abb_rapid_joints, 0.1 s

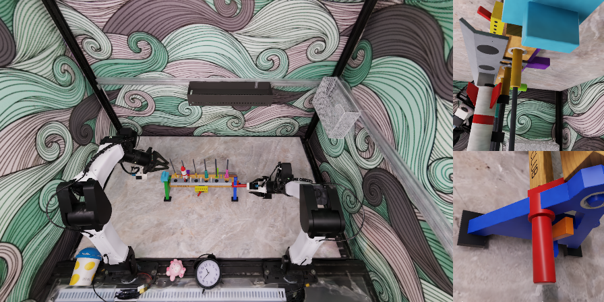R joints -1 100 46 -10 -50 -90, 342 -181 69, 31 76 -57, 89 -2 45, 39. L joints 4 104 90 -66 48 -108, 376 204 204, 17 -73 -66, 96 27 -4, 24. Camera -134 -53 896, 65 -1 -76, 0 -100 1
T_ROB_R: MoveAbsJ [-0.7,99.6,46.3,-10.2,-49.8,-89.6], vmax, fine, tool0;
T_ROB_R: g_MoveTo 39.2;
T_ROB_L: MoveAbsJ [4.4,103.7,90.1,-65.8,47.7,-107.9], vmax, fine, tool0;
T_ROB_L: g_MoveTo 24.3;

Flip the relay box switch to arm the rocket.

T_ROB_R: MoveAbsJ [-1.2,97.8,47.4,-12.1,-50.4,-91.0], vmax, fine, tool0;
T_ROB_R: g_MoveTo 40.5;
T_ROB_L: MoveAbsJ [4.3,103.7,90.6,-67.6,48.8,-107.2], vmax, fine, tool0;
T_ROB_L: g_MoveTo 24.5;
